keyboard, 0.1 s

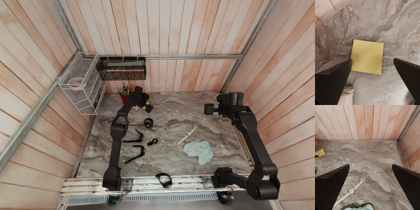R 345 600 473, -5 63 78, 100 3 4, 86. L -99 852 676, 33 85 40, 75 2 -66, 79. Camera 892, 0 78 63, 100 0 0

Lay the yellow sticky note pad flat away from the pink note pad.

L> a3 r2 e2 z7
